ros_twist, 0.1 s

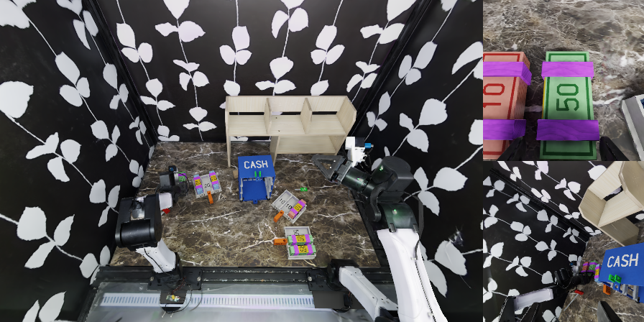R 255 -177 422, 64 77 -6, 40 -40 -83, 49. L 399 371 35, 70 10 -70, 13 -99 -1, 63. Camera -134 55 883, 64 0 -77, 1 -100 1

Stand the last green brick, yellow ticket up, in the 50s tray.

right_twist: {linear: {x: 0.000, y: 0.000, z: 0.000}, angular: {x: 0.00, y: 0.00, z: 0.00}}
right_gripper: {position: 0.049}
left_twist: {linear: {x: 0.020, y: 0.003, z: -0.030}, angular: {x: -0.03, y: 0.04, z: 0.04}}
left_gripper: {position: 0.064}
